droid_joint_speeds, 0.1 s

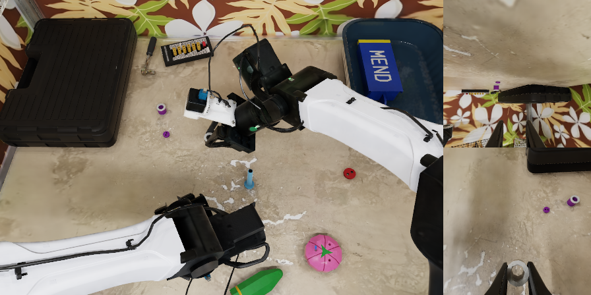R joints 37 119 96 -36 -32 -42, 352 74 121, 1 67 -74, 100 -3 -2, 21. L joints -63 90 53 -56 -48 85, 222 144 98, 64 37 -68, -50 87 0, 24. Camera 18 24 703, 47 5 -88, 3 -100 -4

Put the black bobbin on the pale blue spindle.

[-0.18, -0.37, -0.56, -0.14, -0.21, -0.42, 0.83, 0.00, 0.00, 0.00, 0.00, 0.00, 0.00, 0.74]
